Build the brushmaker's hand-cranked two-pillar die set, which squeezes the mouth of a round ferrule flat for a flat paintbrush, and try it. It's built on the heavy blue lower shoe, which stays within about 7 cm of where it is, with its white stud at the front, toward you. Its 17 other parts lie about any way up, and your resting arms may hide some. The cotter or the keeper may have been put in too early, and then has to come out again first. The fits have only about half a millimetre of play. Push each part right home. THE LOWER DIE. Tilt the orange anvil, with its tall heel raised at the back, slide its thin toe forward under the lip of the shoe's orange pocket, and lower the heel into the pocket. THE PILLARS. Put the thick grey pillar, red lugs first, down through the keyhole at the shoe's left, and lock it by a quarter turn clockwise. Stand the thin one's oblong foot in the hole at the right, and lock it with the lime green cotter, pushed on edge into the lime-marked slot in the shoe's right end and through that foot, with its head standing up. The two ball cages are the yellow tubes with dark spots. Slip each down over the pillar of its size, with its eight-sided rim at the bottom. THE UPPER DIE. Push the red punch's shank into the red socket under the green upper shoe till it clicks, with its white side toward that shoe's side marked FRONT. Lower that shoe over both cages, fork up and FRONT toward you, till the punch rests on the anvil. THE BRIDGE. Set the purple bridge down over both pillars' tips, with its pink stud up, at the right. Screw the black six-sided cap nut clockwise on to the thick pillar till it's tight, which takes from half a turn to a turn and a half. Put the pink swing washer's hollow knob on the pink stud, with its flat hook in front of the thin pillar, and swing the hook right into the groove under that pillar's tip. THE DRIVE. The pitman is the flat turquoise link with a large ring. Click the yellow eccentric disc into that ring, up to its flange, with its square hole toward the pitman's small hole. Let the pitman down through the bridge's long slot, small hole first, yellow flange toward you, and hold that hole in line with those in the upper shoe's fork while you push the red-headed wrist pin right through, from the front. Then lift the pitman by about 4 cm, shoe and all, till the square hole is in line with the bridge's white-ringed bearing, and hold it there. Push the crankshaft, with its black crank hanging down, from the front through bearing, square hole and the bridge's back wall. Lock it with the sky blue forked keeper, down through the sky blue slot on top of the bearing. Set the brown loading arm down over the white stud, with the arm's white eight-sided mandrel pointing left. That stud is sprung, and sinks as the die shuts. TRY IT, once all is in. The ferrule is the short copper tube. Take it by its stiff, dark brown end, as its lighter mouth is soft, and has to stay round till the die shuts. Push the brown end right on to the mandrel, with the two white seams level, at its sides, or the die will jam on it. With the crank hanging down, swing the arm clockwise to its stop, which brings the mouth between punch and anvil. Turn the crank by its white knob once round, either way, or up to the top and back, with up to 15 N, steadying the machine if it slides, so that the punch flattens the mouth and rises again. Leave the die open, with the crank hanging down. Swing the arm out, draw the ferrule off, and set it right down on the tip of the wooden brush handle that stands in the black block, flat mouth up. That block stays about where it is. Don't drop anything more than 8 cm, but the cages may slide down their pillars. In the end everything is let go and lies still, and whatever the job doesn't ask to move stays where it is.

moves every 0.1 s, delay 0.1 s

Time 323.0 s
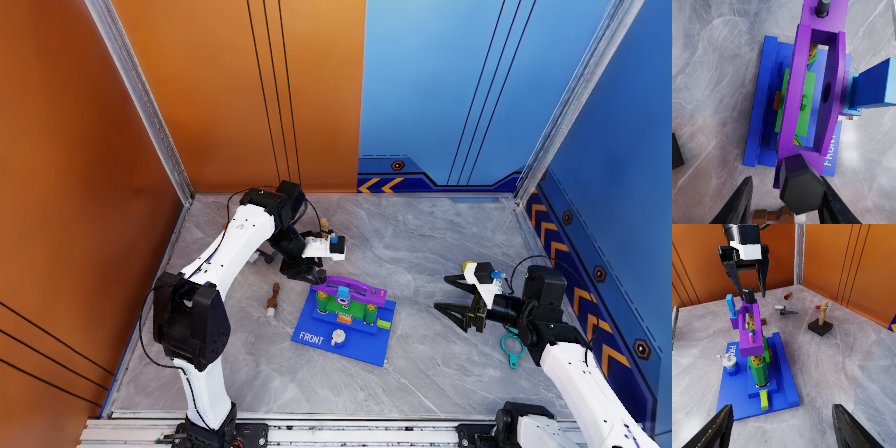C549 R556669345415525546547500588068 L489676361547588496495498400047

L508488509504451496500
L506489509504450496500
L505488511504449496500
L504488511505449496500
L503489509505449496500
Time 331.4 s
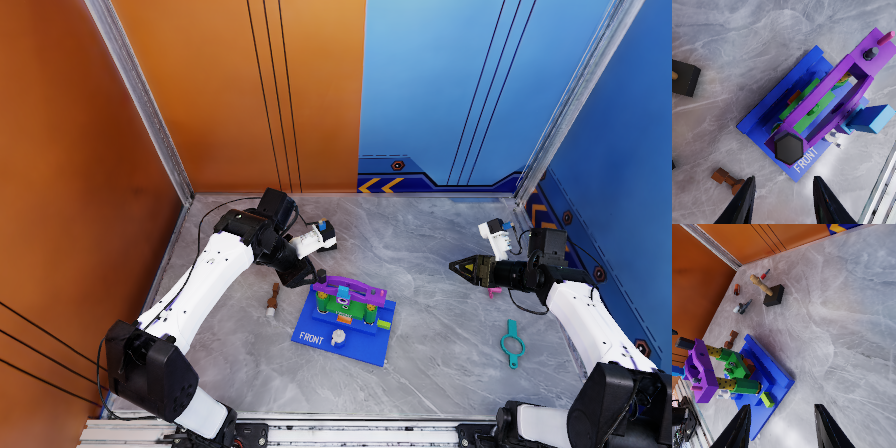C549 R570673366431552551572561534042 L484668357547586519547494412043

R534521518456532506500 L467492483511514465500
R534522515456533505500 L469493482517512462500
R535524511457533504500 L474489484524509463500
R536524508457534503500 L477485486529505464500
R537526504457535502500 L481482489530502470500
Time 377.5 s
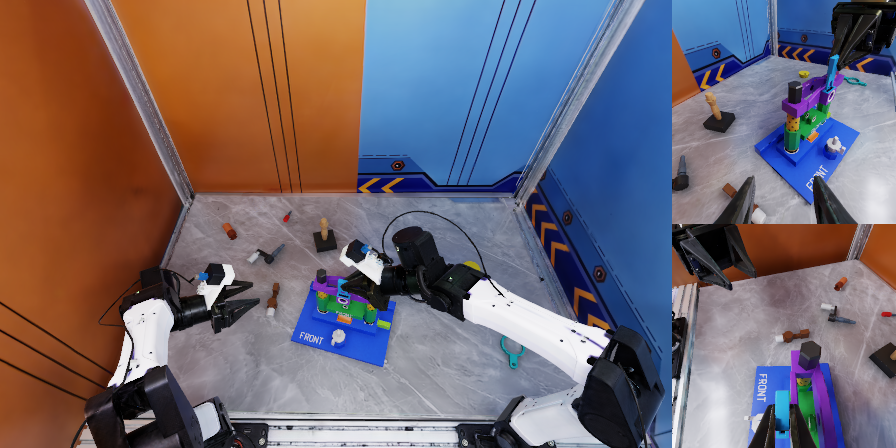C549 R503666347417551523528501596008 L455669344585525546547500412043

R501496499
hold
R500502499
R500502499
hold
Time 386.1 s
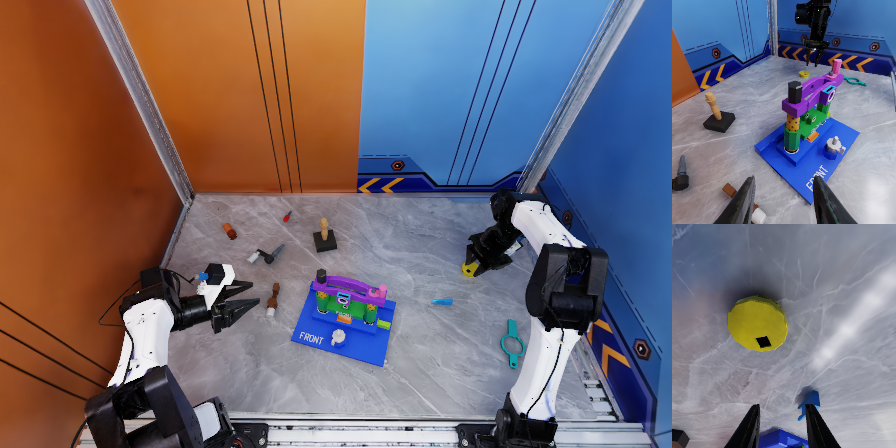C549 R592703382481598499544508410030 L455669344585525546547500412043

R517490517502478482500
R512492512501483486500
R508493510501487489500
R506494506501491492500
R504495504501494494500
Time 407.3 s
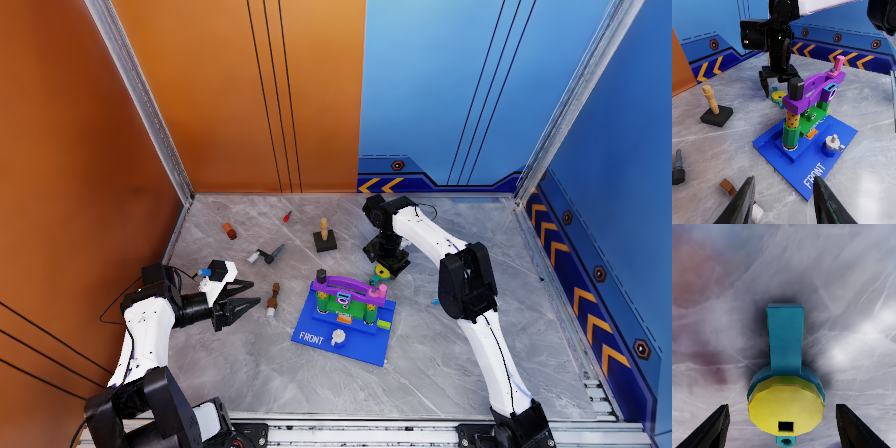C549 R534716390500600502570502428073 L455669345585529545548496412043

R504478494498499498500 L512493550477494522500
R502472496 L517493558476489524500
R501474499500495503500 L527497561478485525500
R498478502501492506500 L533499564480482525500
R499477504504484512500 L542507559483480523500
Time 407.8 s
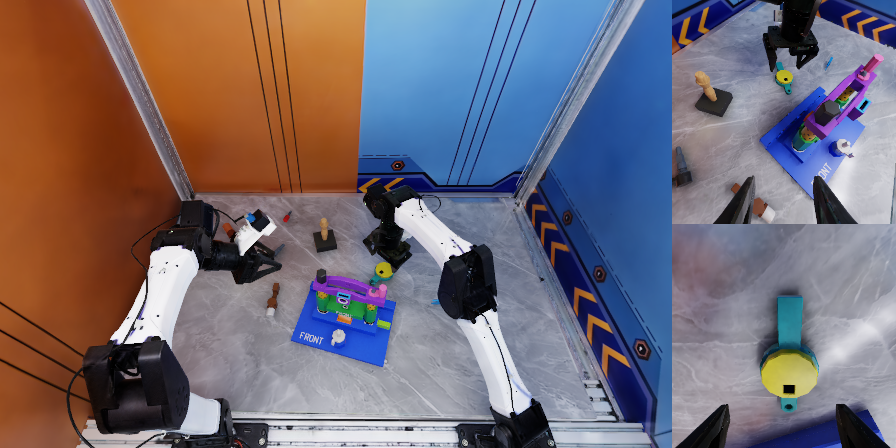C549 R533707390498600502570503429073 L467663365573561531548486414043

R499467508509477519500 L547513556485479522500
R506450509517470525500 L551524544487480521500
R508432511525466530500 L553530538490482521500
R509424507533462531500 L551539526491484520500
R508424502538460530500 L550543519493486520500
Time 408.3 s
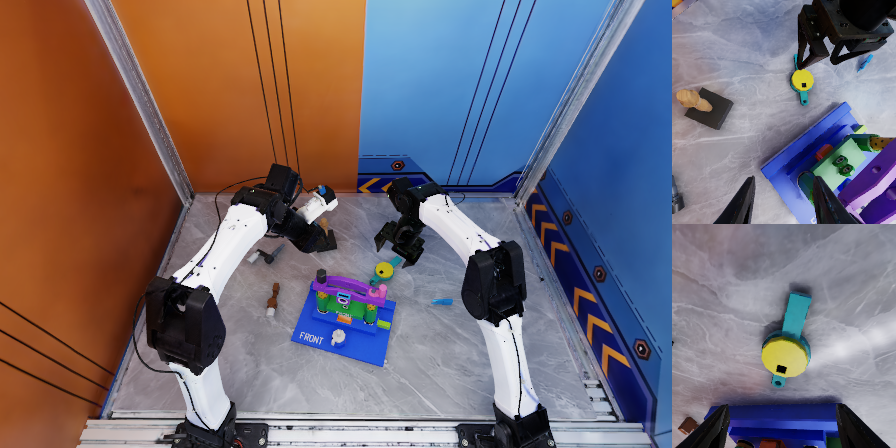C549 R538698389476597506583524449073 L494670381551582525562485423043

R509433492542460525500 L545547511495488519500
R509439487544461523500 L542548507496490519500
R509444481548462519500 L535546502497492517500
R509445478551463517500 L530542501499494515500
R509450472554465514500 L521536499500495513500
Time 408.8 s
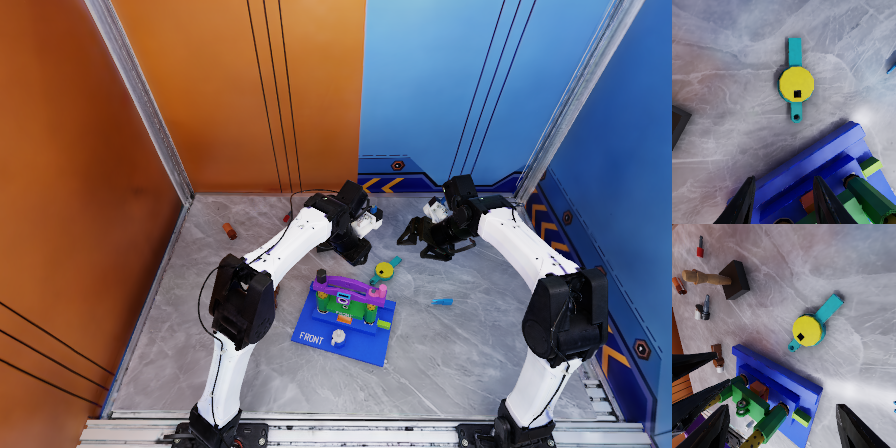C549 R546681383447582523582556492073 L514687382533593519568491427043

R508453468556467511500 L517531499501496512500
R506460464557469508500 L513523501501497509500
R505464461558470506500 L511519501502498507500
R504471460557472504500 L506512503502498505500
R504477459556475502500 L502507504502498504500
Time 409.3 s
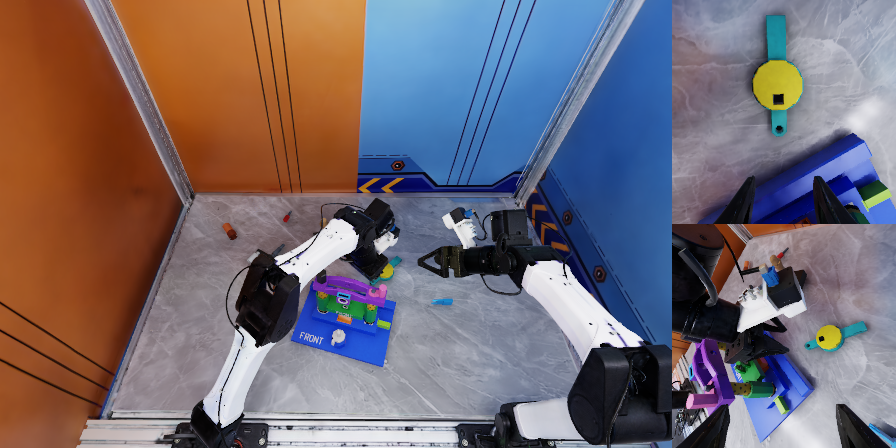C549 R553671365426554540567552553073 L523700378521597515568496427043

R501483461551478500500 L501503506503498503500
R500487463547481499500 L500503506503498502500
R499489470540484499500 L500503506503498502500
R499493473535487498500 L500503506503498502500
R498495479528490499500 L501503505502499502500
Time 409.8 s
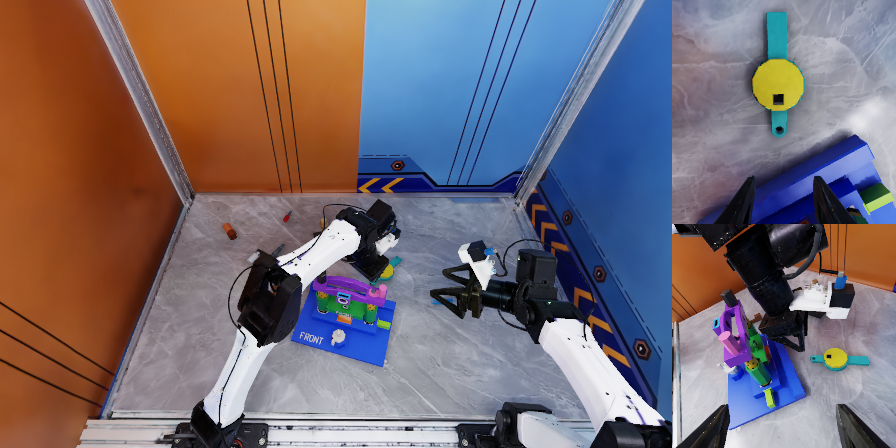C549 R556670351418534546554520582073 L523700378520597516569498428043

R499498481522492499500 L502502504
R499496488516494499500 L502501503
R498494492513496499500
R498494495510496500500
R498495495509497500500
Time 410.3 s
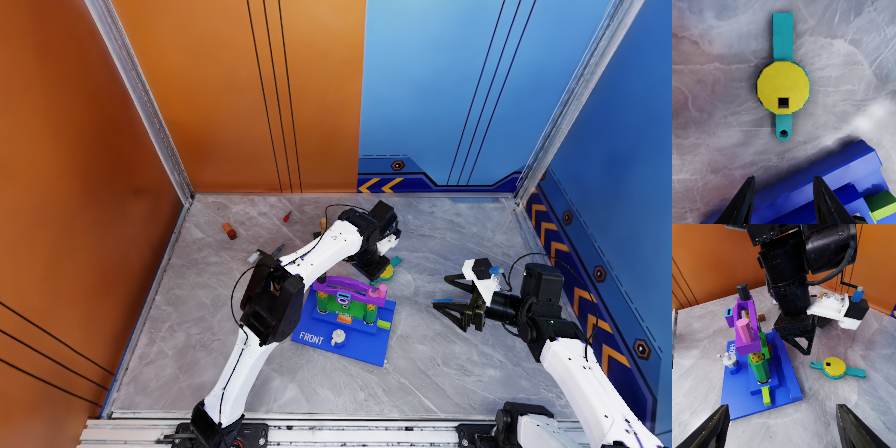C549 R556671346416528546550507587073 L523701379518597517570500428043

R498495496508497500500
R498496496507497500500
R498496497506497500500
R499497498504498500500
hold
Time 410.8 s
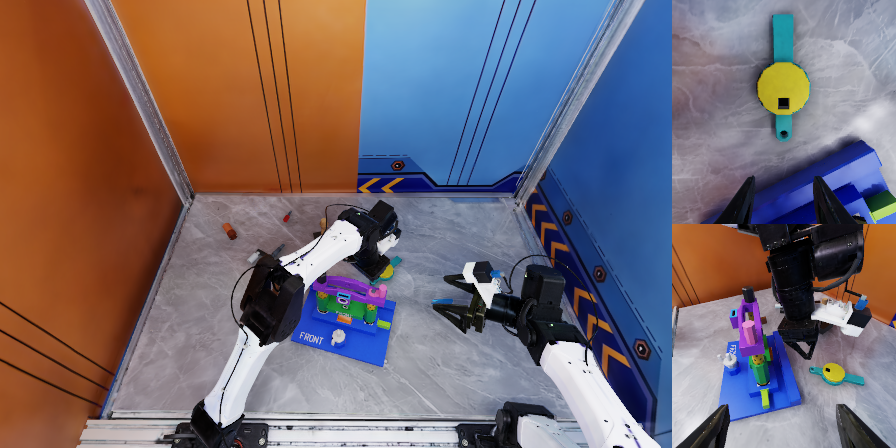C549 R556670345415526545547501588073 L523701379518597517570500428043

hold
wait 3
L502505502
L504509504498500500500
L507519507
L509528509
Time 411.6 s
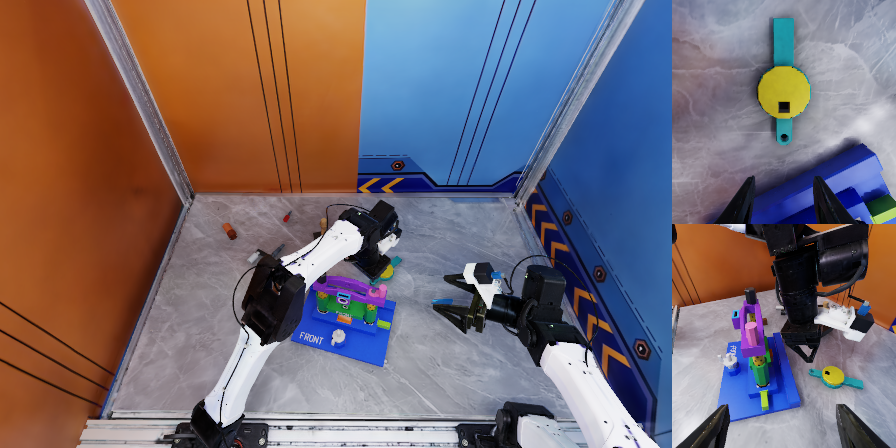C549 R555669345414525545547500588073 L524702381518597518570500428043

L506531505
L506528505
L505520504
L505518503
L503518501499499500500
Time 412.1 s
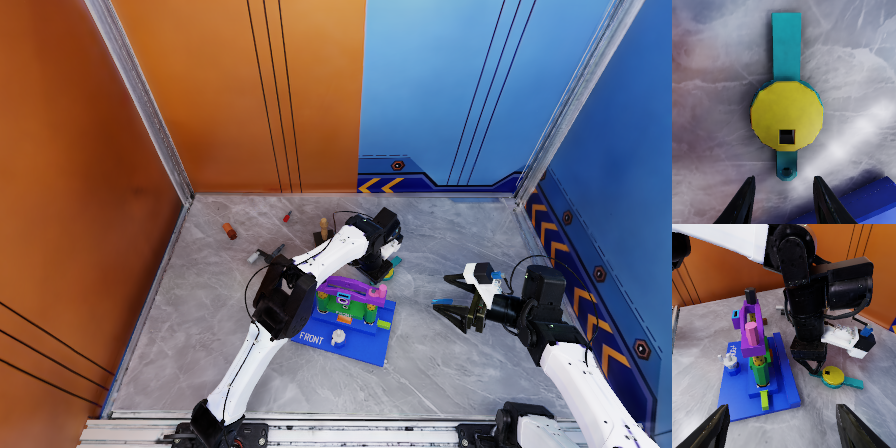C549 R555669345414525545547500588073 L526712383517597516570500428043

L500521498
L499519496497499501500
L498513495
L499509496
L499508495
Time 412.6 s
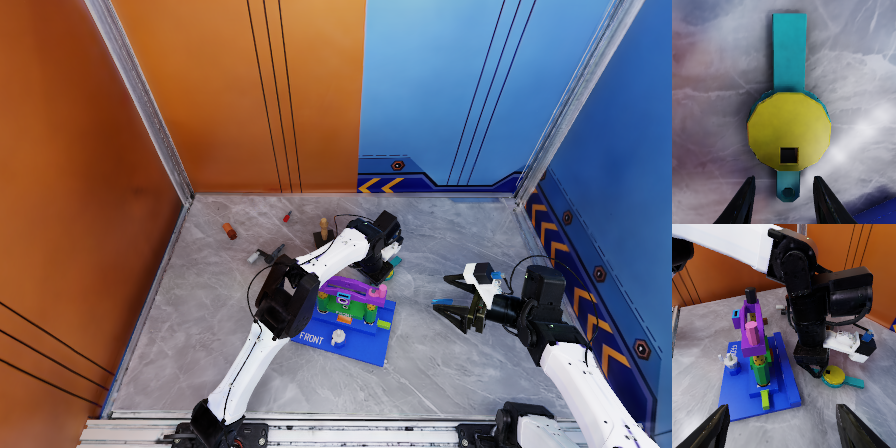C549 R555669345414525545547500588073 L527715384518597517570500429043

L498507495
L498508495
L498506495
L499504497
L500502498
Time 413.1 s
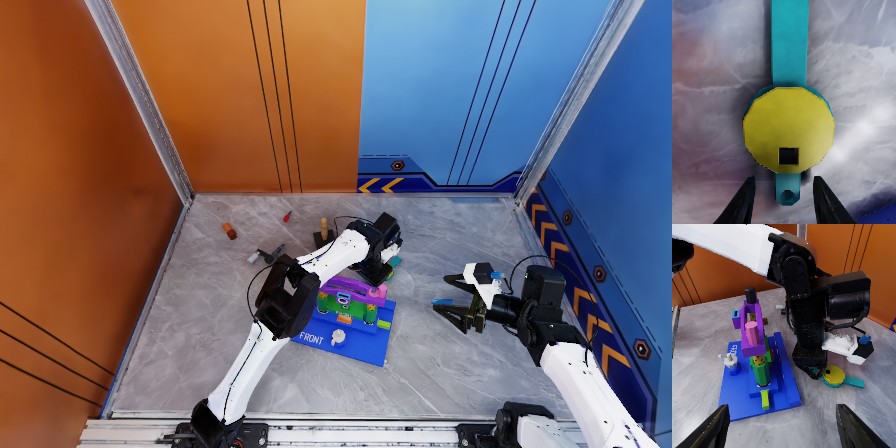C549 R555669345414525545547500588073 L526717384517597516570499429043

hold
hold
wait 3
L500499500500500501460
L500499500500500501460
L500499500500500500478
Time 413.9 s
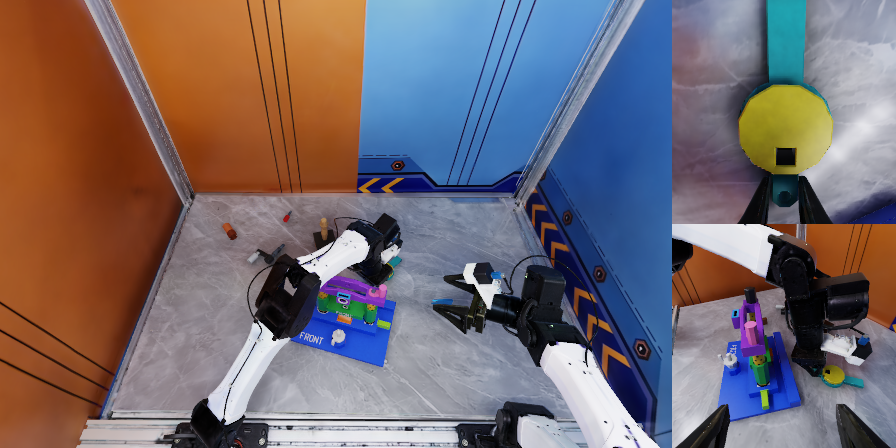C549 R555670345414525545547500588073 L527717383517597515570499429020

L500499500500500500484
L500499501500500500484
L500499500500500501484
hold
hold
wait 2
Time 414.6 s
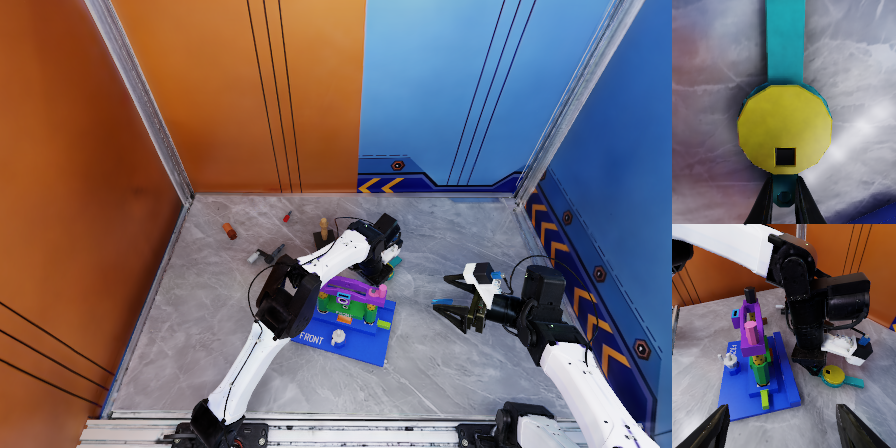C549 R555670345414525545547500588073 L527717383517597515570499429017

R500497503495502502460 L498494499499500500490
R499495507489504503460 L496489496498500501490
R497487514481506504473 L498479498499501499490
R496477521476507505494 L501470501501501498490
R491467527471508506500 L506456507505502491490
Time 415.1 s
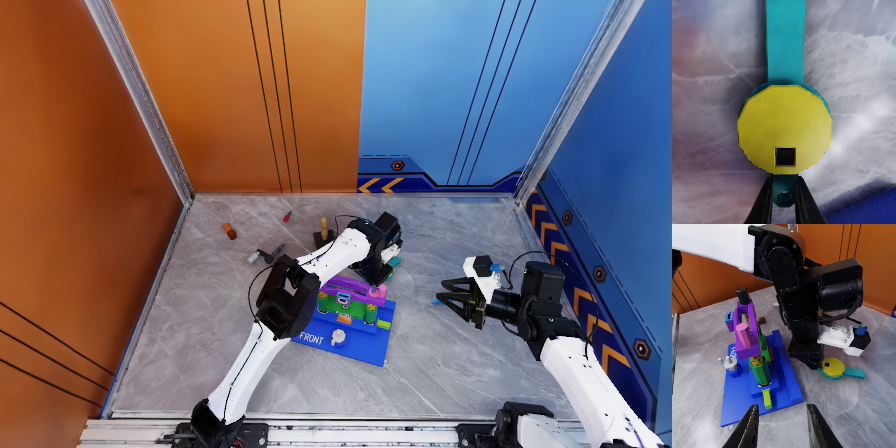C549 R556669348416528546550512586030 L526715382515598513570499429017

R488466529466510507500 L510445511509504485490
R485467530463511507500 L509430510513506478490
R484469529462513507500 L508412512519508471490
R482472528463513506500 L503403510523508468490
R480474525464513505500 L501403509526509467490
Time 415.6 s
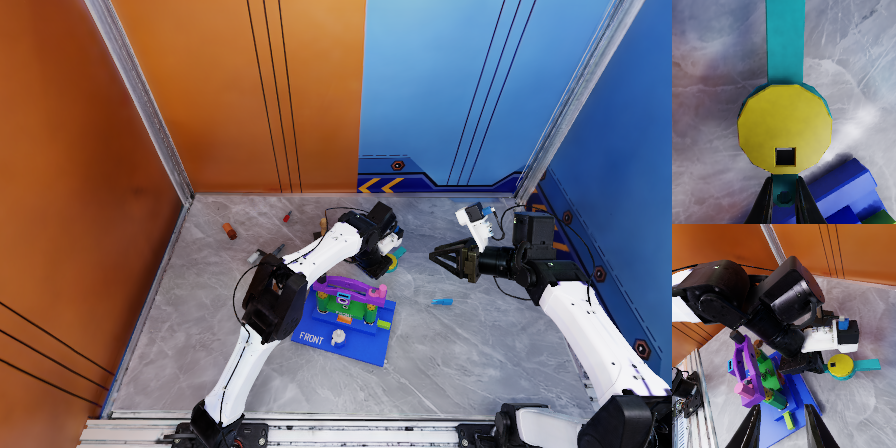C549 R551654362418538542557545569029 L527701381530594518567492426017

R480478522468512504500 L498412502527510469490
R481481519472512504500 L496421495527512471490
R483486514477510503500 L492430489526512473490
R485488511481508502500 L490433487527511475490
R487490508487506501500 L490440486525510478490
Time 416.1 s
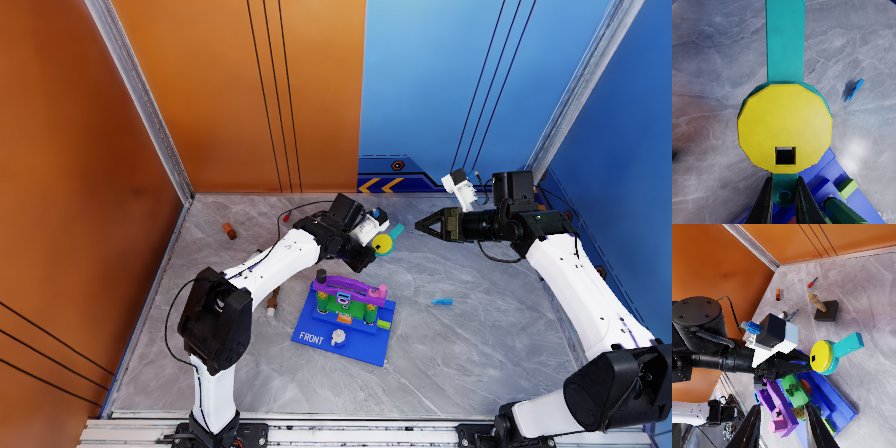C549 R544645372421548538561567543029 L520680376557576532559490420017

R489491506491504501500 L491446486524509481490
R492493503496502501500 L493457489520507485490
R494494502 L492466490516506488490
R495495501 L496471496513504491490
R495495500 L498474500512504492490
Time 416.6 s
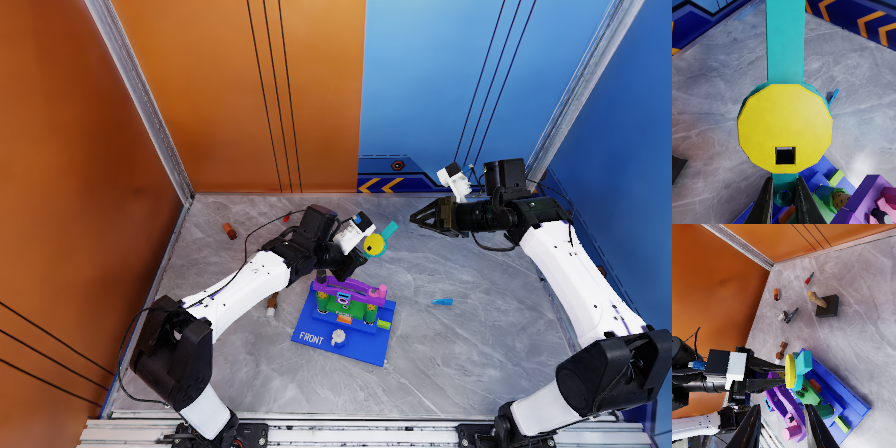C549 R542643374422551537562571533029 L515672369568562538553493416017

R495494500 L501474502511503493490
R496495500 L501476502510503494490
R497496501 L500475502510502494490
R499498501 L500475502510502494490
L500477502509502495490
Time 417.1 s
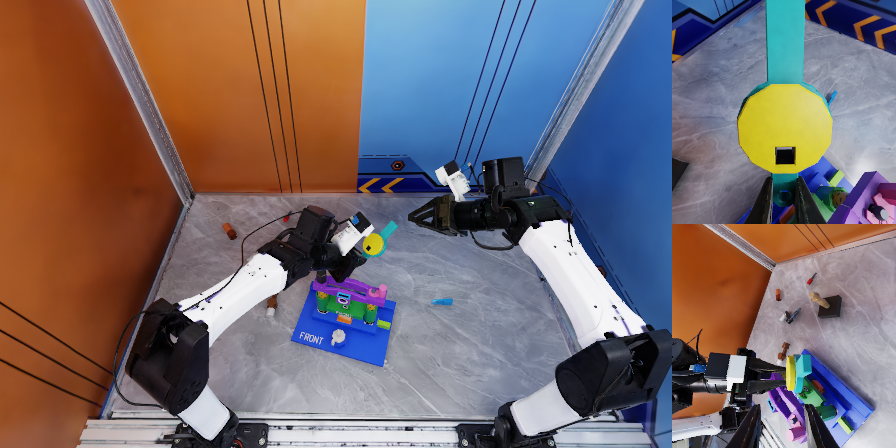C549 R541642374422550537562571534029 L515671369570560539552494415017

L501484502506502496490
L502493502503501498490
hold
L500503500
L500504500
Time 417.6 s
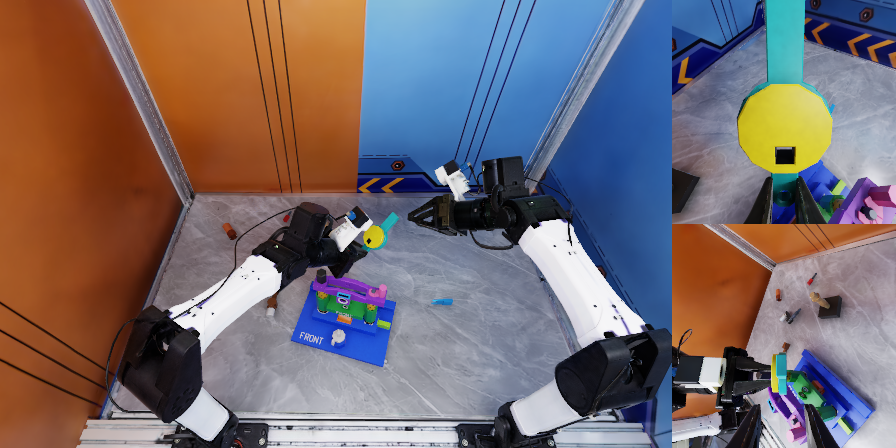C549 R540642374422550537562571534029 L515664370574553542550499414017

L500504500
L500503500
L500503500
L500503500
L500503500
L500503500
L500503500
L500503500
L500503500
L500502500
L500502500
L500502500
L499502500
R496502503501500500508 L499502500
R492503506501502499508
R485508509501502499505
R479513510
R480516509
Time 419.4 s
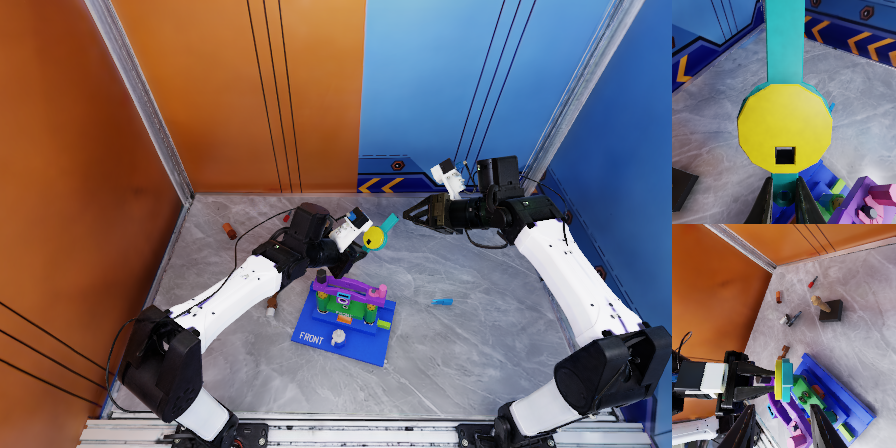C549 R537642375422550538562570536036 L515665370573554542550498414017

R483518509497502500500
R486518508497502500500
R487516507497501500500
R488516504497501500500
R489515502497500500500
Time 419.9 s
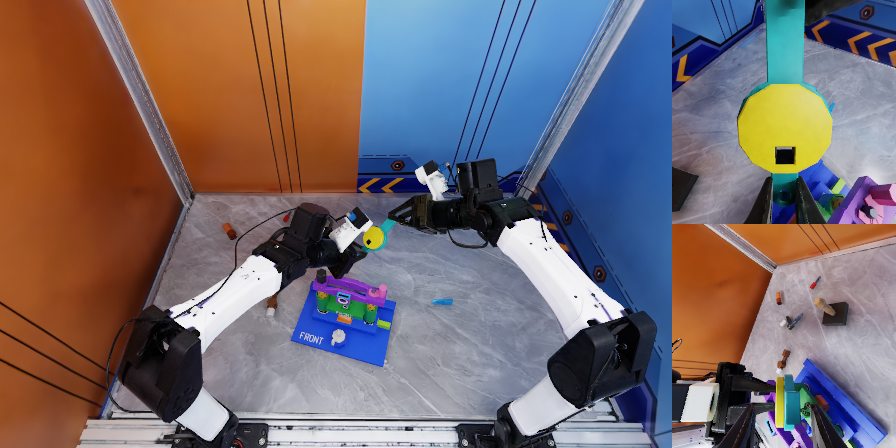C549 R531646378422550538562570536036 L515665370573554542550498414017

R493513501497501500500
R496511501497501500500
R499510500497501500500
R499509499497501500500
R499510499497501500500
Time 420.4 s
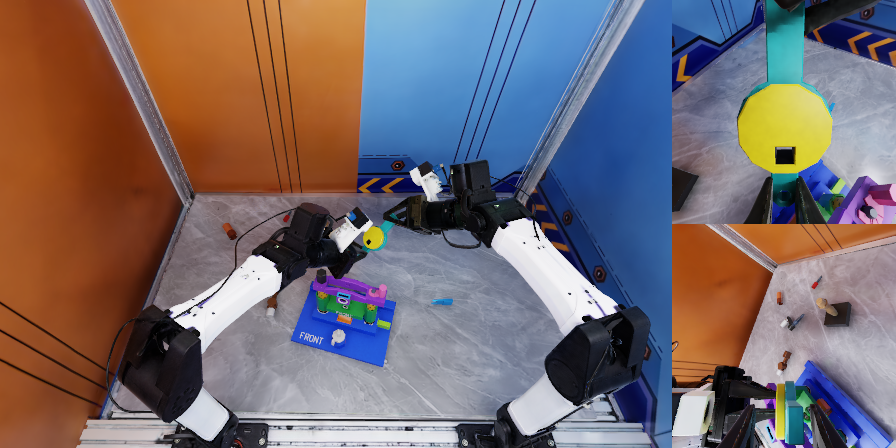C549 R529647379422550537562570536036 L515665370573554542550498414017

R499510499497501499500
R499508499
R499503499
R500502499
R500502499
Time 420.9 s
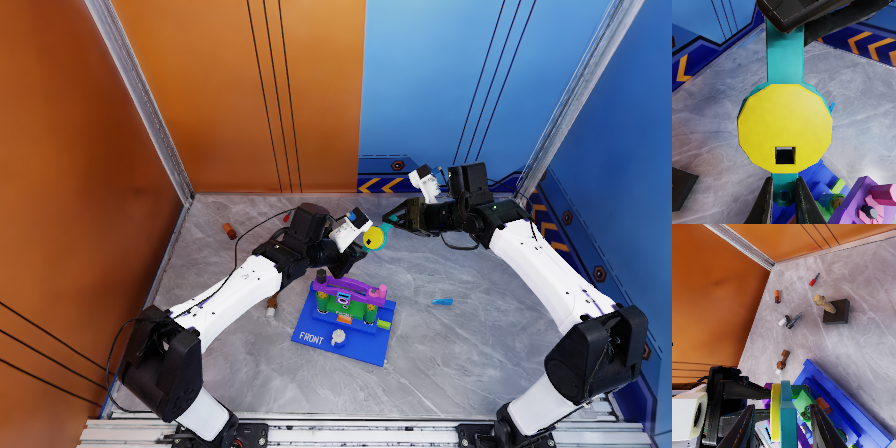C549 R529649379422551537563570534036 L515665370573554542550498414017

hold
hold
hold
hold
R500500499499500500464
R500500499500500500464
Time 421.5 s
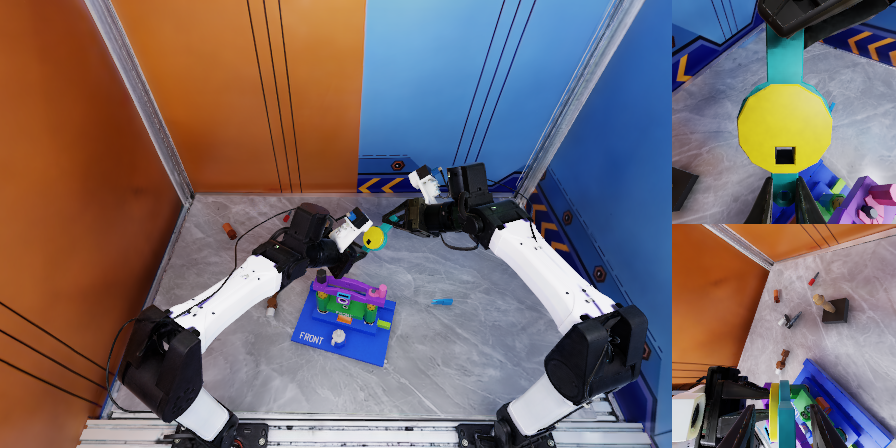C549 R529649379423551537563570534026 L515665370573554542550498414017

R500500499500500500484
R500499499500499501492
R500499499500499501492
R500499499500499501492
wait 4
L500501500500500500522
L499501500500500500522
L499502499500500500519
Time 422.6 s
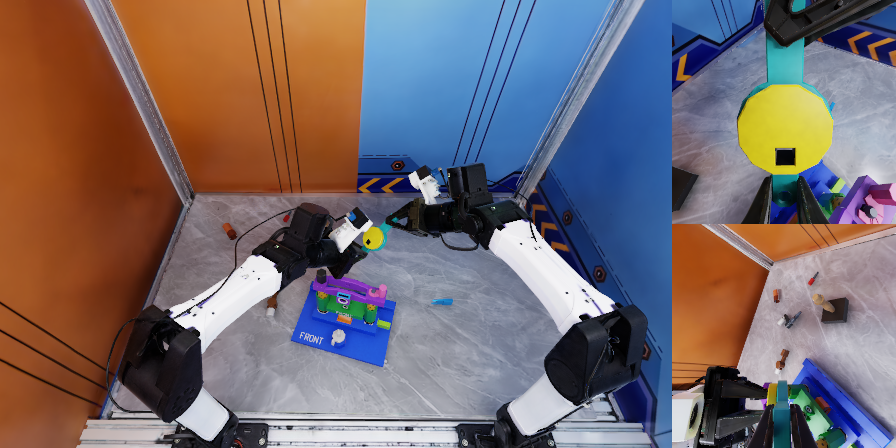C549 R529650379423551537563570533009 L515665370573554542550498414019

L499502499
R501499501 L494500495499500501500
L489498490498501501500
L481492486
R501499501 L475486482
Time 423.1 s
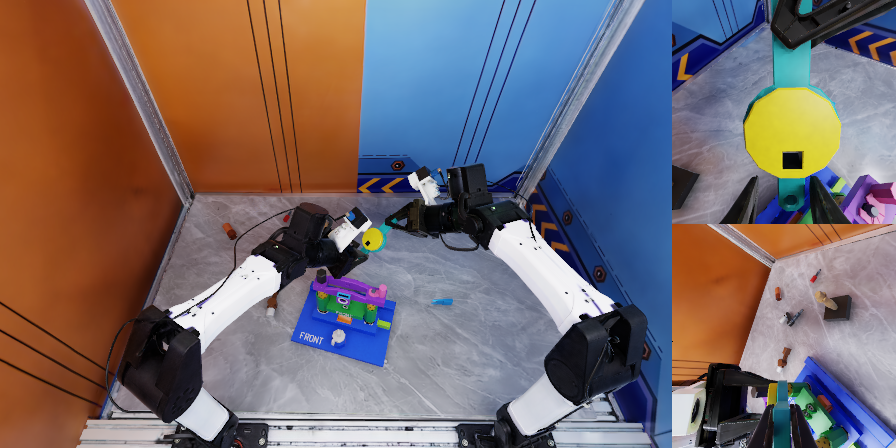C549 R528650378422551536562571534009 L514665370573554542551498414038

R501499501 L478482482500502500500
R500499501 L483485484500502500500
R500498501 L491494486
R500498501 L495501489498503501500
R501498502 L498503490498503501500
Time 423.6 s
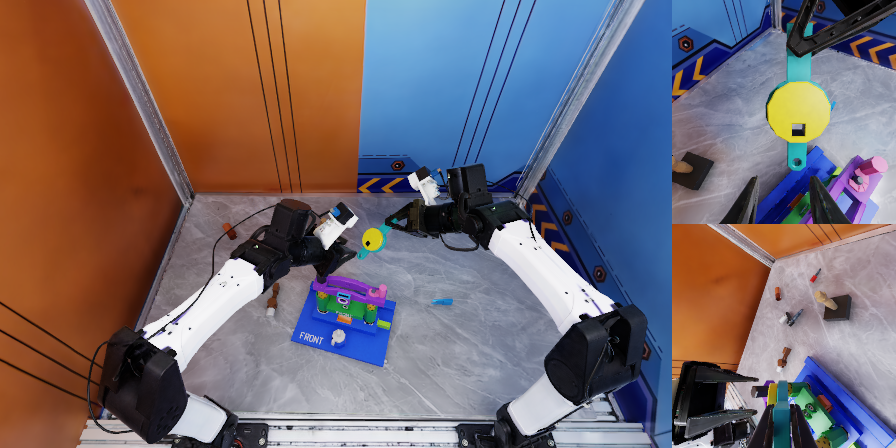C549 R528650378422551536562571534009 L507659368572553544553499415038

R501498502 L498502491499503500500
R501498501 L498501491499503500500
R500498501 L498501492
R500498501 L499498493
R500498501 L499498495
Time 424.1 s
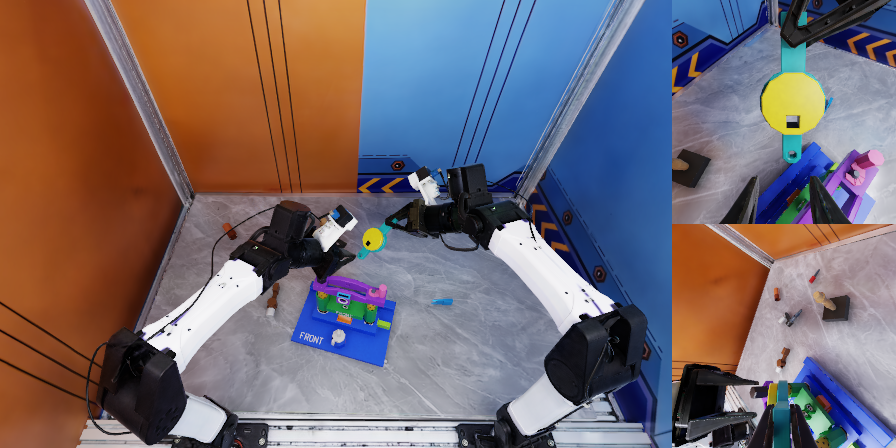C549 R528650378422551536562571533009 L507659366573554543551498414038

R500498500 L500500497
R500498500 L500502499
L500502500
hold
hold
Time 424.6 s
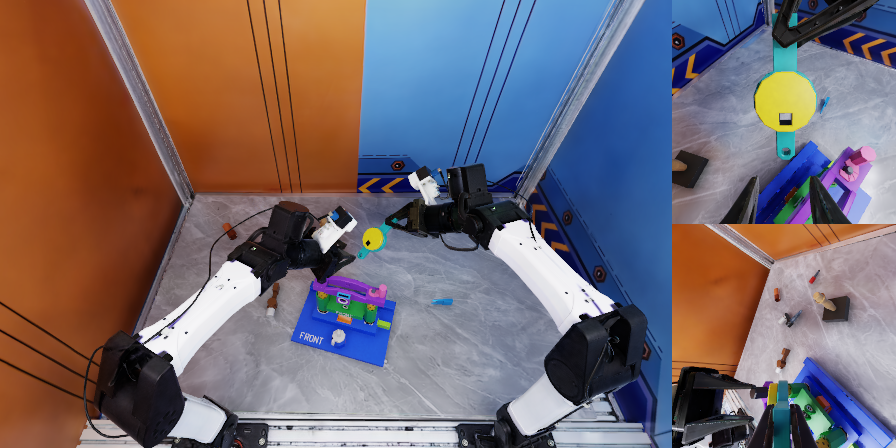C549 R528650379422551536562571534009 L506659365573554541550498414038

hold
R496499497503497496492 L494500497498501501500
R493499493506493492492 L489500494497503501500
R486495488511488487492 L476497491497505502500
R478493482514483483492 L467492488499507502500
R472494476517477480492 L454490481500510500500
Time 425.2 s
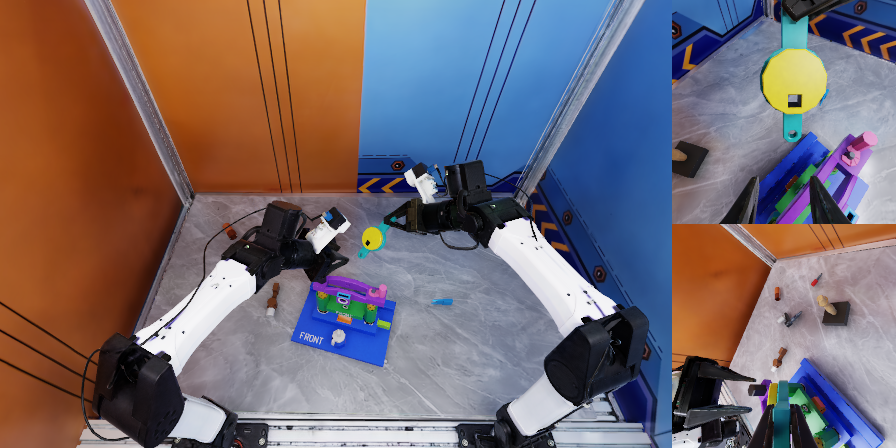C549 R526647377423553536564563544009 L501660364573557539549496413038

R470498473519474477492 L447490475501513499500
R471502470520472476492 L443496468503514495500
R472503467521471475492 L444503461503516492500
R476504466520472476492 L450509457505514487500
R478505465520472478492 L456509458507512483500
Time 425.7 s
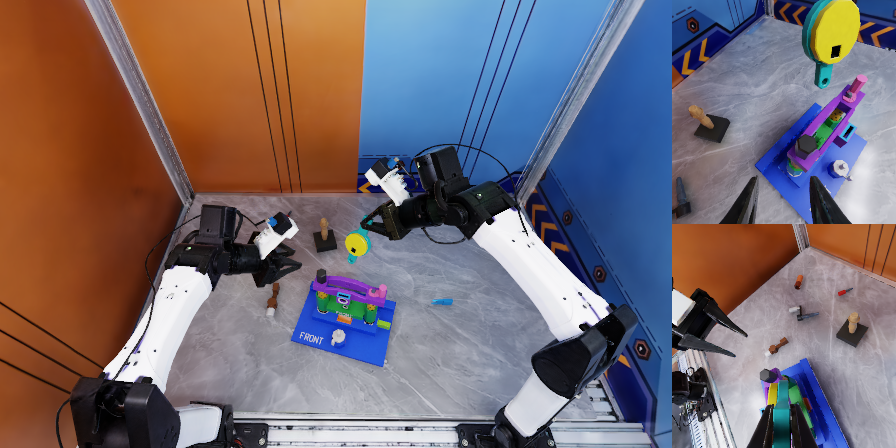C549 R512638366425560528554529579009 L475659358576553537545498411038

R481508469518475481492 L464508461511508480500
R483510473517478484492 L469504467515503479500
R487519483511484488492 L478506474515500482500
R491527490507489492492 L484507481513498485500
R497532495501495493492 L494508487508499489500
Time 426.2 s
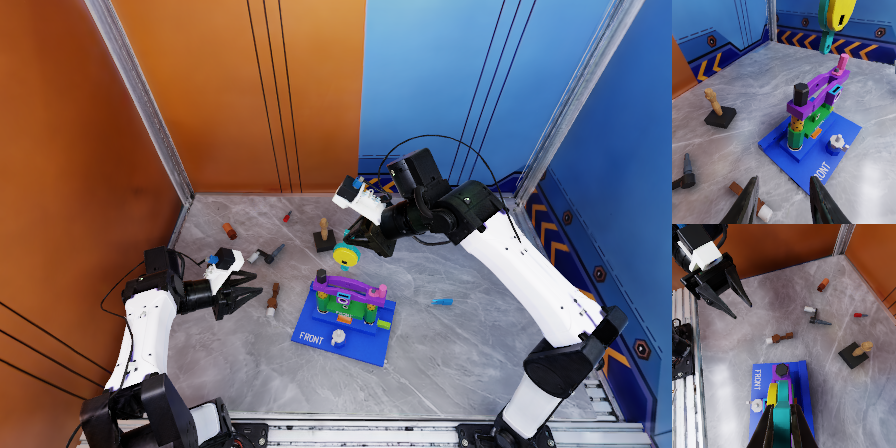C549 R504636355428566523530500595009 L456666348583534544547500412038

R500532495498498495492 L499509491503499492500
R500514495 L502504494501500494500
R500503496 L502499497501501496500
R499496496 L502495499501501497500
R499497496 L502495499500501497500
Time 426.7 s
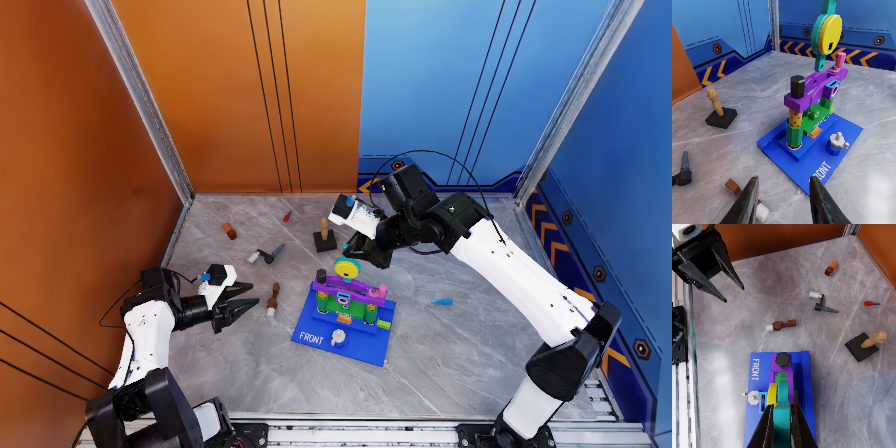C549 R504646355431570520528500596009 L454670345584527546548501412038

R500500495 L502496499499501496500
R500501495 L502496499499501496500
R500502496 L502496499499500497500
R500501497 L501497500498500497500
R500501498
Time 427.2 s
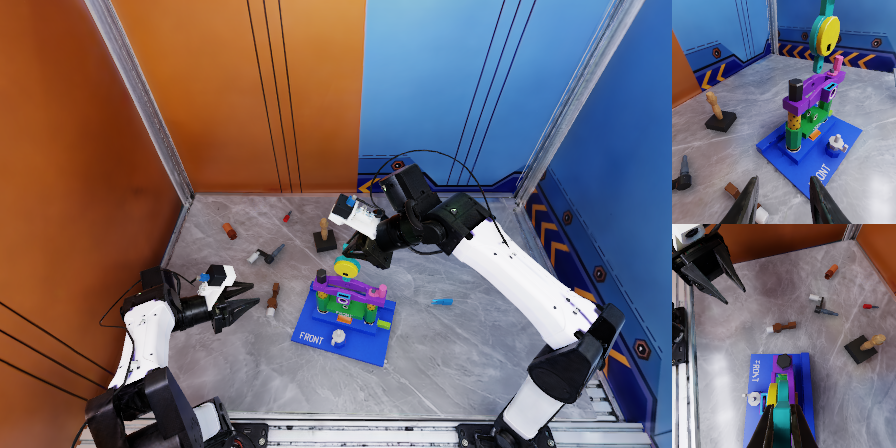C549 R504645354431569520528499596009 L455669345585526546547502412038

hold
hold
hold
hold
hold
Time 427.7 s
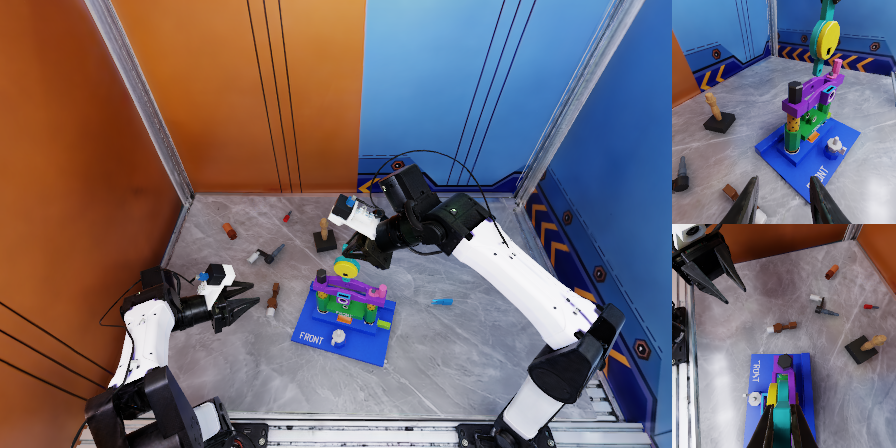C549 R504645354431569520527499596009 L455669345585525546547500412038

hold
hold
R500504500
R499507500
R499509500
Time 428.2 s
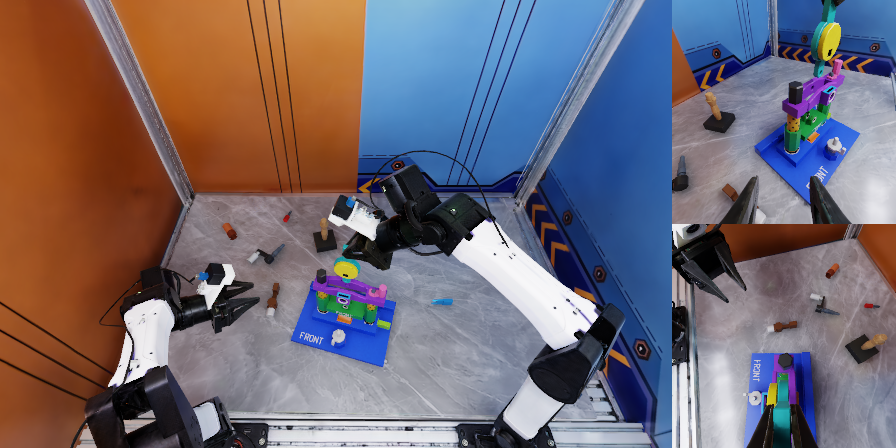C549 R504646354431570520527500596009 L455669345585525546548499412038

R497507502
R497502503
R497501504502500503492
R497502504502500503492
R497501504
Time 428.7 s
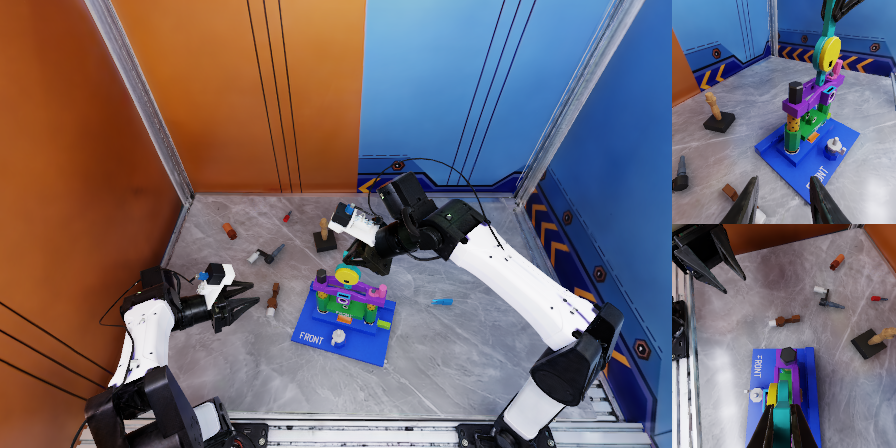C549 R504650353432571518527501596009 L455669345585525546548499412038

R497502505
R497502505
R498502505
R498502505
R498501506
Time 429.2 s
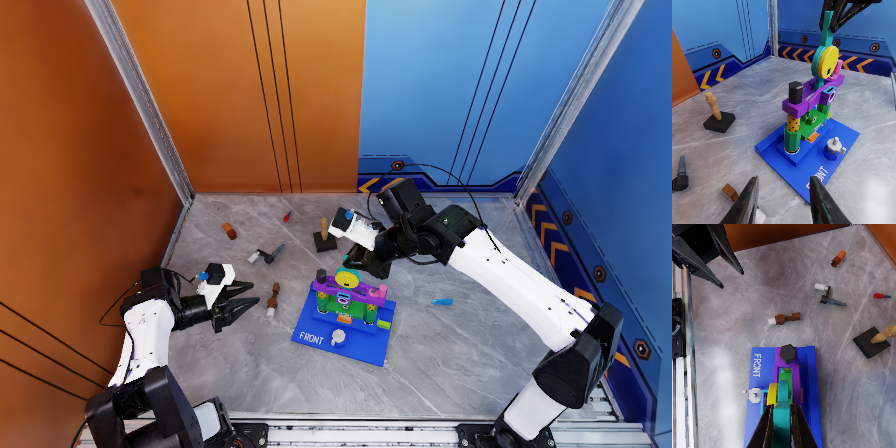C549 R504653353432571518527501596009 L455669345585525546548499412038

R499501506
R499501506501500502492
R499502505
R500503504
R500503504
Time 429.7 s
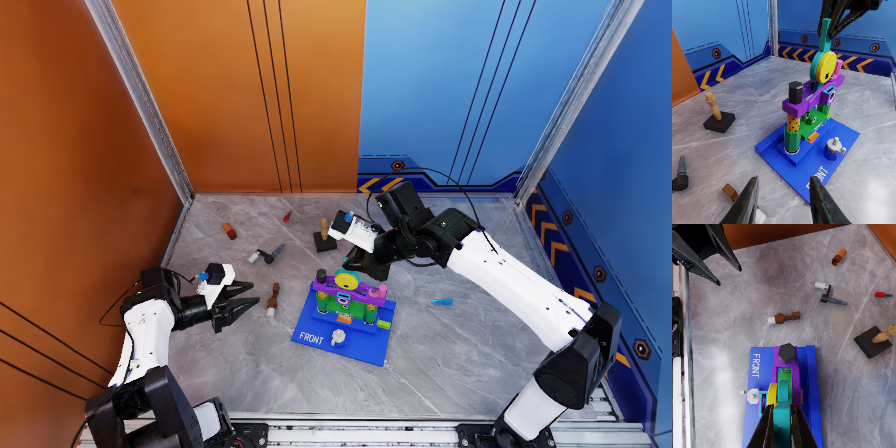C549 R504656353432571518527501596009 L455669345585525546548499412038

R499499504
R498495505
R499495504
R499496504
R499496503
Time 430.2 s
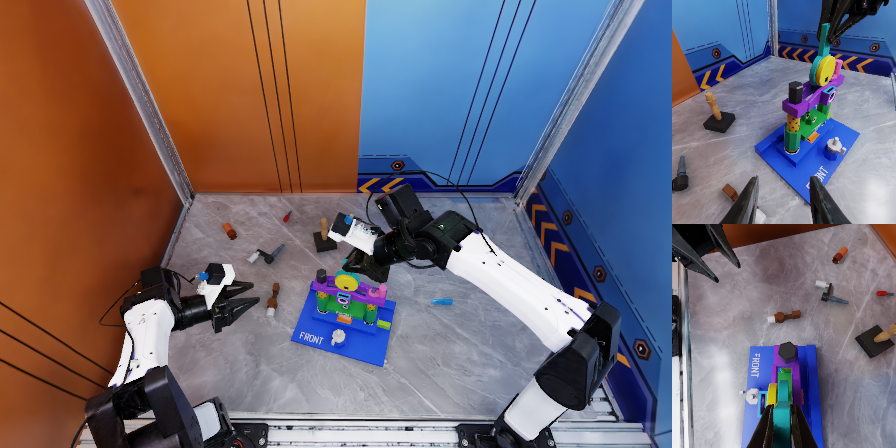C549 R504657353432571518527501596009 L455669345585525546548499412038

R500497503
R500498502
hold
hold
hold
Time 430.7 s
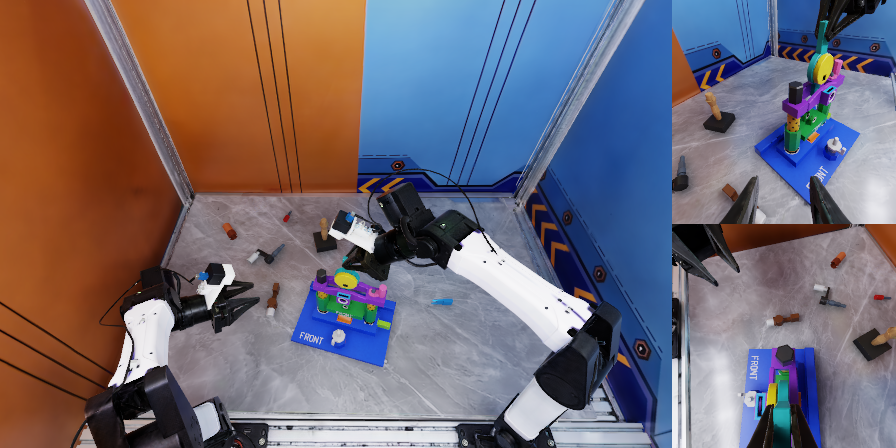C549 R504656354431570519527501596009 L455669345585525546548499412038

hold
R501500501500501499492
R502500502
R502500502
R502500502
R501500502
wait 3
R501503501
R500506502500501499492
R499508503501501500492
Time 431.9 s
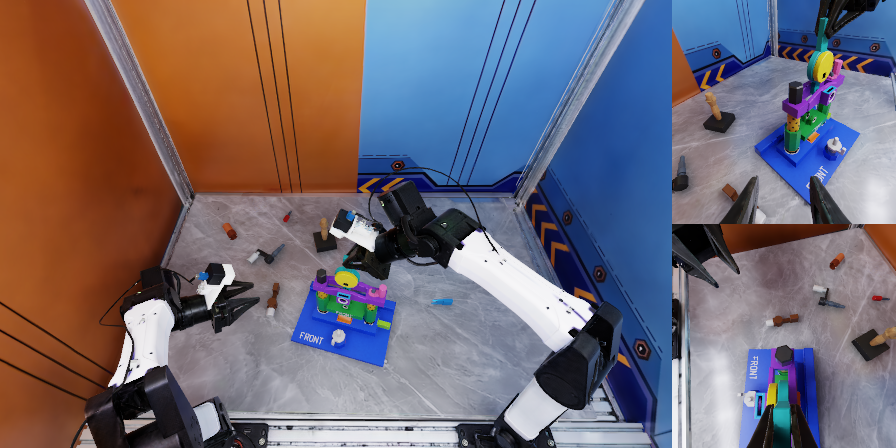C549 R504655354431570519527500596009 L455669345585525546548499412038

R499508503
R499511503
R499511502
R499511502
R499511502
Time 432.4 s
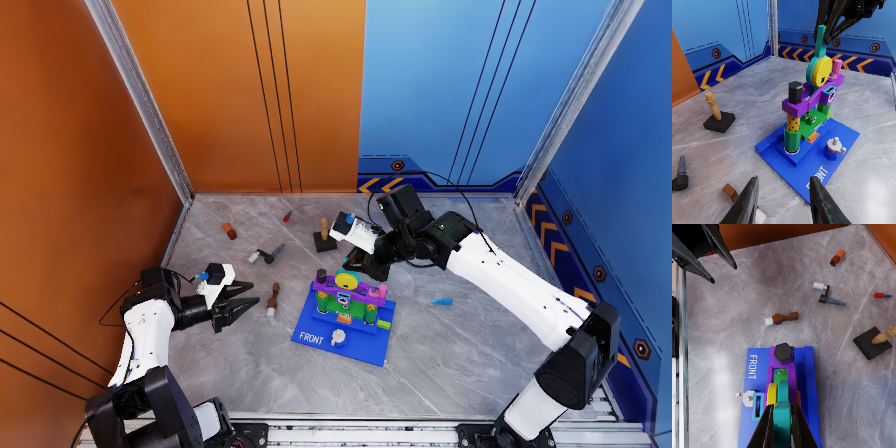C549 R504658355431570518527501596009 L455669345585525546548499412038

R499509502
R499508502
R499507502
R499507501
R499506501
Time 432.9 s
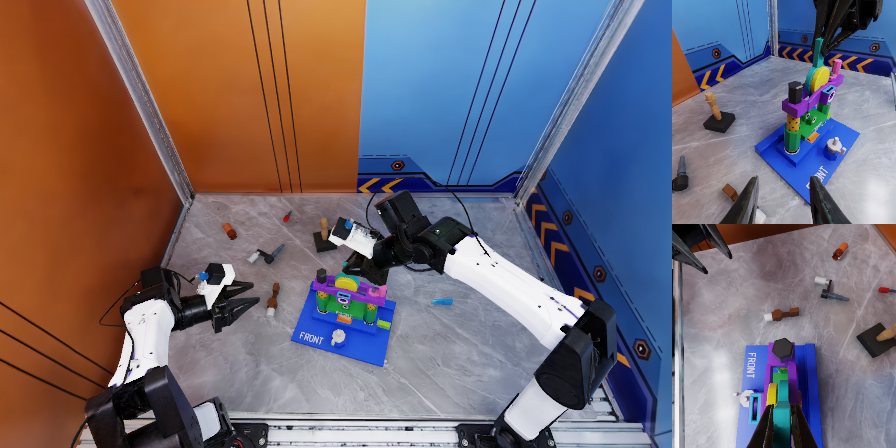C549 R504662355432571518527501596009 L455669345585525546548499412038

R500506501
R500506501502501501492
R500505501
R500506500
R500507500
